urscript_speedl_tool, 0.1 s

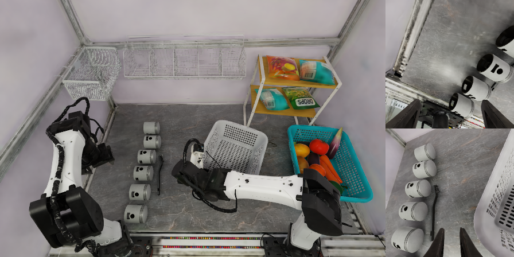R -35 695 367, -31 65 70, 92 39 5, 22. L -356 663 360, -4 100 7, 87 0 48, 74. Camera 852, -1 78 63, 100 2 0

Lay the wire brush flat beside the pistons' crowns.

halt
